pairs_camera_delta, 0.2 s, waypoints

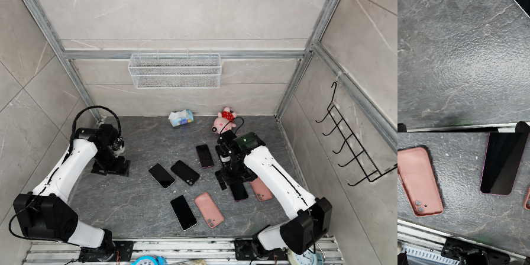R 137 196 733, 1 65 76, 94 -26 22, 91. L -346 172 789, -1 65 76, 100 7 -5, 91. Camera 888, 0 -64 -77

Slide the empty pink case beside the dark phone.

R: position x=-1 y=-1 z=-4 rotation rx=+0.7 ry=-0.5 rz=-0.1 grip=+1 | L: position x=+0 y=+0 z=+0 grip=+1
